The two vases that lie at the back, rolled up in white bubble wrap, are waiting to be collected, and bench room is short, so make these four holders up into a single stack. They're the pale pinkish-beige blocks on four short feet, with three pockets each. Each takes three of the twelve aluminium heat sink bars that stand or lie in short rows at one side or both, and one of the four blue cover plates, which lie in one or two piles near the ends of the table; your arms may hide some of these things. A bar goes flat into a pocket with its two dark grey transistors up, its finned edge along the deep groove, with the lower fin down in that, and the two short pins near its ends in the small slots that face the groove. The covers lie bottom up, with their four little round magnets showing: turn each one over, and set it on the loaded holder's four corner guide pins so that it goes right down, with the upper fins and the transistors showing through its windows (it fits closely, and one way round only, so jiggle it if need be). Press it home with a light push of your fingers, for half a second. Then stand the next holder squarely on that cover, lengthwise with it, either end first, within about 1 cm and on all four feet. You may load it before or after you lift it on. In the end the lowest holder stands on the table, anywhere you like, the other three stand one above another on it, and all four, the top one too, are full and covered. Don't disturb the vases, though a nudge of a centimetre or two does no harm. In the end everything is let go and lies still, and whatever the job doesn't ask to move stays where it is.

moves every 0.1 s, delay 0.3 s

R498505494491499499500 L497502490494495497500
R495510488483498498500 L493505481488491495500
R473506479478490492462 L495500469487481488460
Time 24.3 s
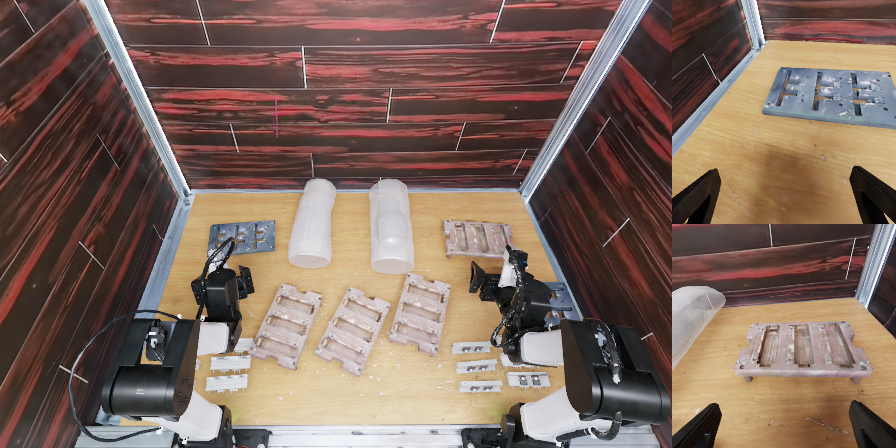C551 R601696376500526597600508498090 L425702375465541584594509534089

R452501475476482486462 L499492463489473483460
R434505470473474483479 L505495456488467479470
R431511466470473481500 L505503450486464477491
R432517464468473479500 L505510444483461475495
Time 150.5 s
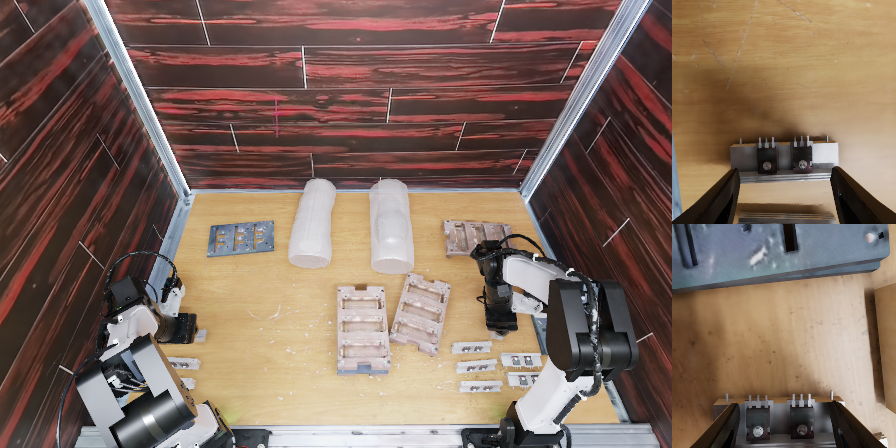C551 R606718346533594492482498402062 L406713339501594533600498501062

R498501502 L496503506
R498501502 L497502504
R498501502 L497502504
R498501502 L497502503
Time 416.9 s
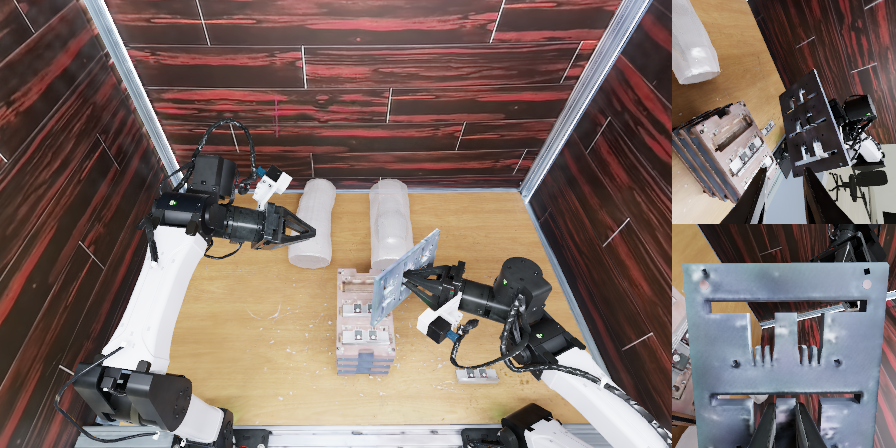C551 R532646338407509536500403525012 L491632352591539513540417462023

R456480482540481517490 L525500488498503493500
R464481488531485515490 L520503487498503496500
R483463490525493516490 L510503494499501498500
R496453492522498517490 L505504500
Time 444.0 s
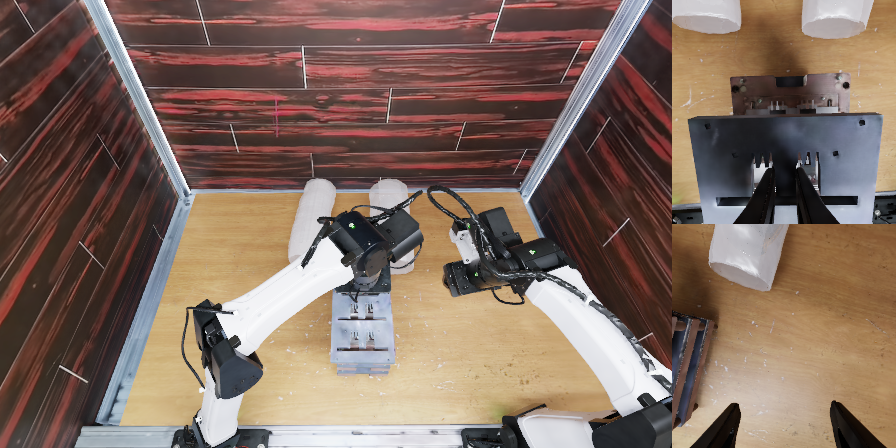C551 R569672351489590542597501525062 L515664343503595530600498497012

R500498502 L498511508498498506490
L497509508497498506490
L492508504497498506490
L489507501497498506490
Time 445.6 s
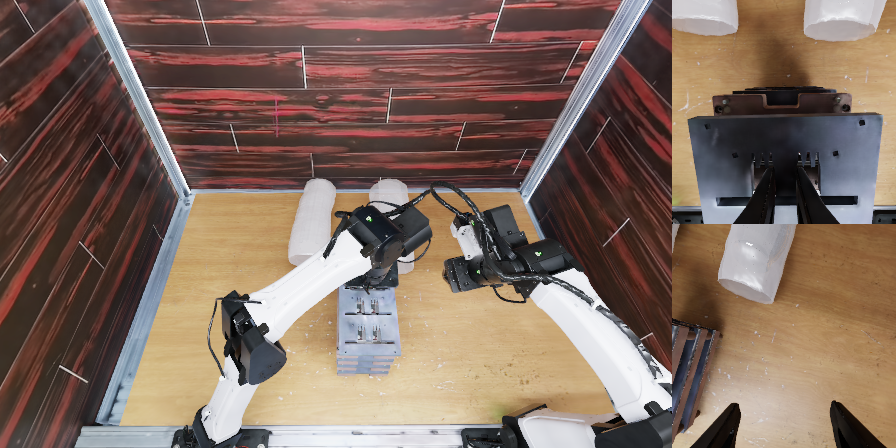C551 R569669353487587547597501526062 L517669347497596528600503499012

L499503503
L498505506
L496507507500501501490
L497506509
L499504508
L500505506
L501506503
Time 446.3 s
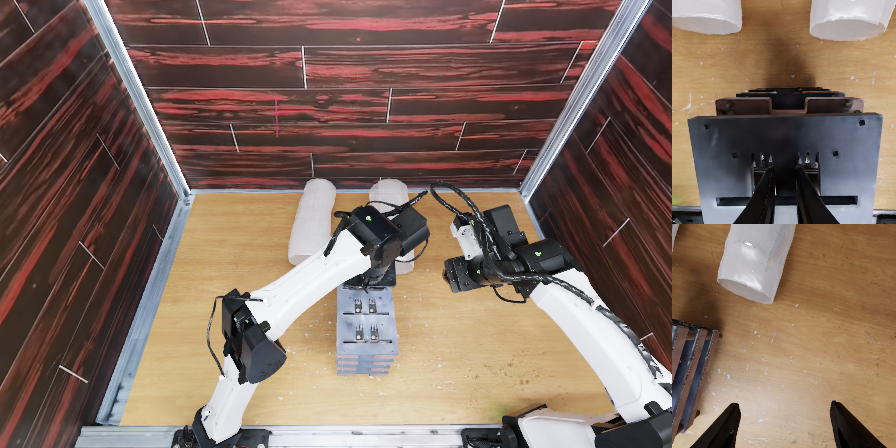C551 R569669353487587547597501526062 L516671348495596527600505500012

L501504502
L502498501502501498490
L501498501
L501498501
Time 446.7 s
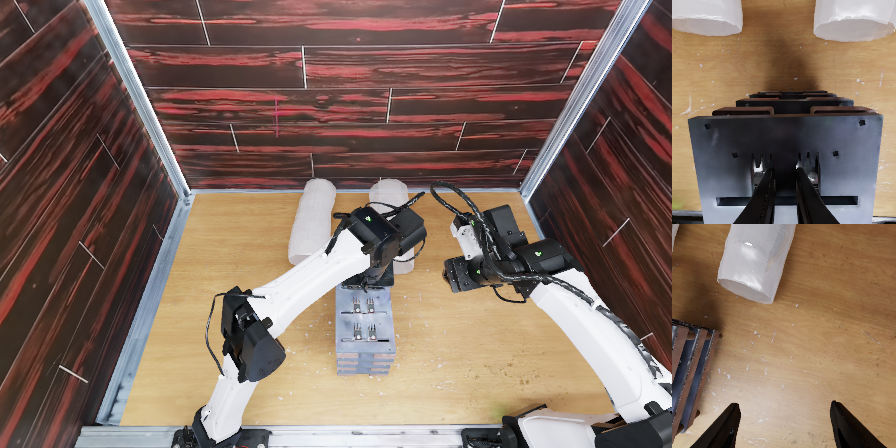C551 R569669353487587547597501526062 L515674350494596526600506500012

L501498501
L501498501
L501498501
L501498501
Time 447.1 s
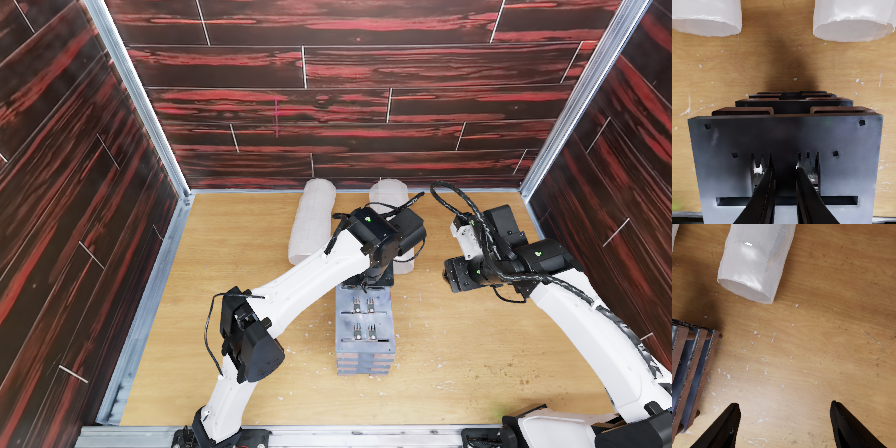C551 R569669353487587547597501526062 L515674350494596526600506499012

L501498501
L501498501
L501498501
L501498501
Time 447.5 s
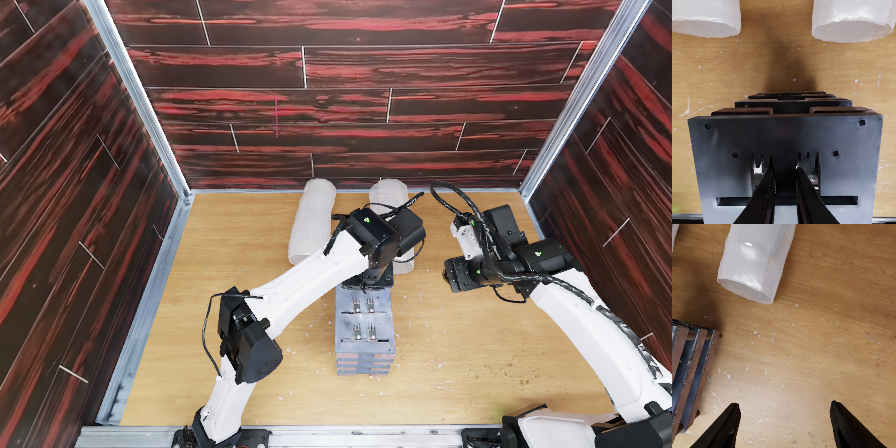C551 R569669353487587547597501526062 L515674350495596527600505499012

L501498501
hold
hold
hold
hold
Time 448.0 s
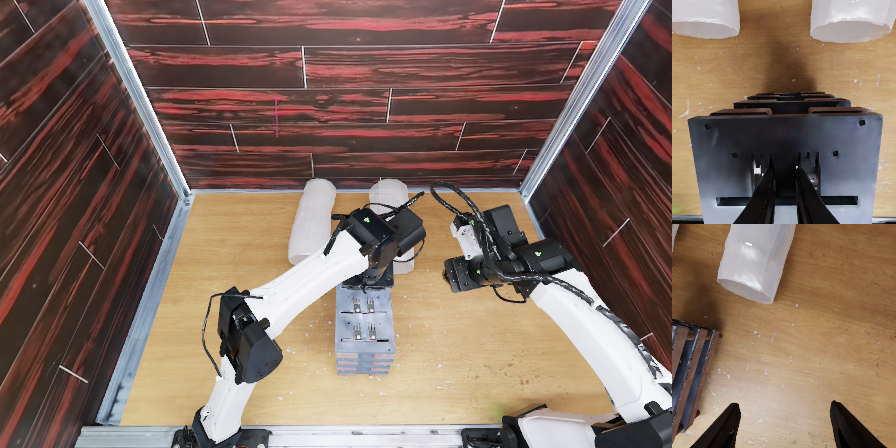C551 R569669353487587547597501526062 L516674350495596527600505498012

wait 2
L501498500
L502497500
L502497500
L502497500
hold
L500501498
L500502497
L500503497
L499504496
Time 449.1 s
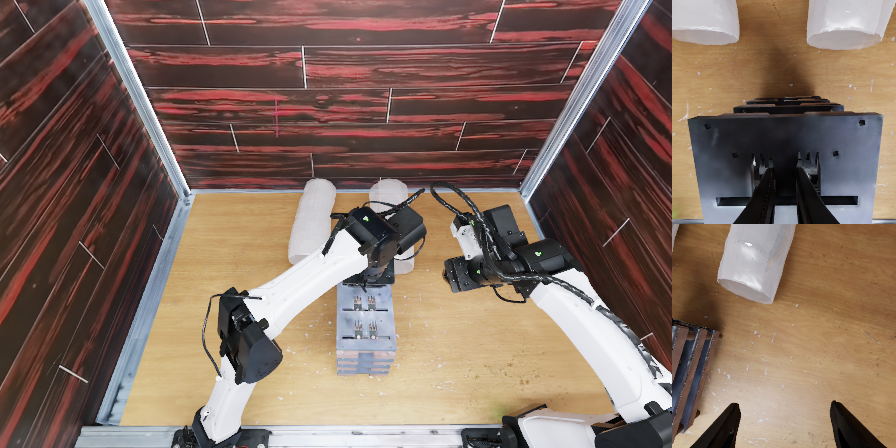C551 R569669353487587547597501526062 L516672351497595530600504499012

L498505497497500502490
L499505497497500501490
L500505498
L501504498
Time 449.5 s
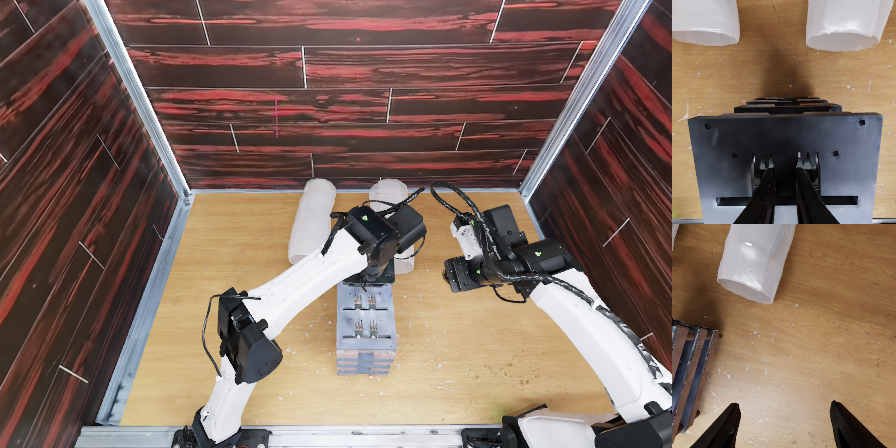C551 R569669353487587547597501526062 L516672351497595530600503499012

L501503498
L501502499
L501502499
L500502499
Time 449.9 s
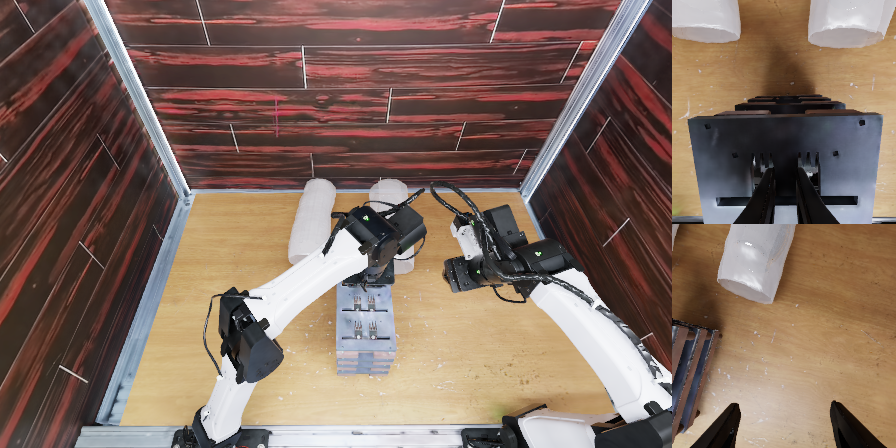C551 R569669353487587547597501526062 L516672351496596528600504499012

hold
hold
hold
L500502500
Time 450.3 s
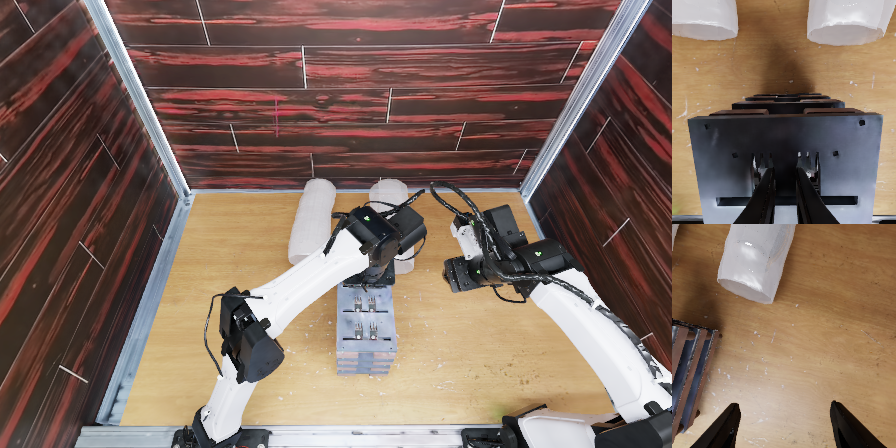C551 R569669353487587547597501526062 L516673350496596527600504499012

L500504500500501502490
L500504501
L500503501
L500503502
L500502502
L500502502
L500502502
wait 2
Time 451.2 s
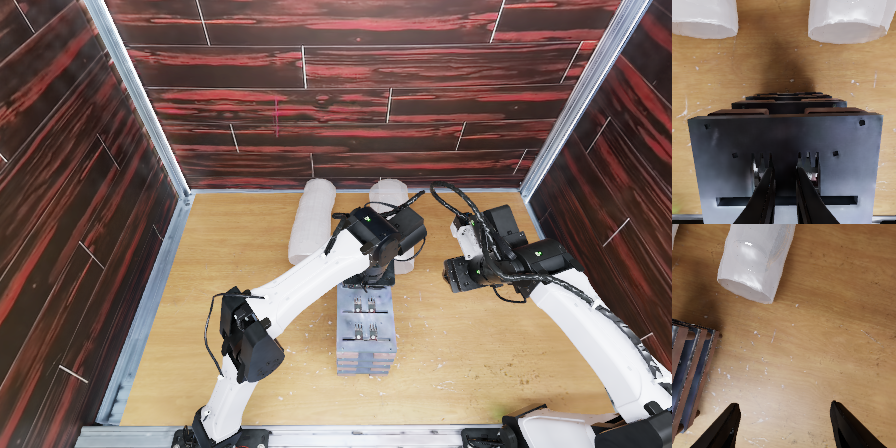C551 R569669353487588547597501526062 L516673350496596527600505499012

hold
L499500501500500500514
L499500501500500500509
L500500501500500500507
hold
